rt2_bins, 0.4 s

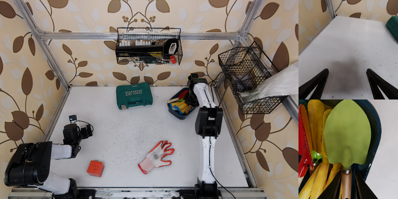R 512 -331 61, 15 -10 -98, -56 -83 0, 28. L 357 351 47, 82 19 -54, 24 -97 2, 93. Camera -132 -63 889, 64 1 -76, 0 -100 -1

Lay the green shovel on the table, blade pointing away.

0 128 127 128 128 127 127 189 128 128 128 128 128 128 0
